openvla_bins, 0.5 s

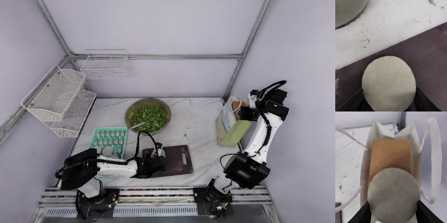R 414 13 743, 5 2 100, 100 7 -5, 61. L -56 280 855, 23 -5 97, 94 27 -21, 64. Camera 876, 0 -64 -77

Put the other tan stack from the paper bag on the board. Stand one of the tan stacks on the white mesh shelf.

125 130 111 128 128 128 164 127 118 116 128 128 129 170
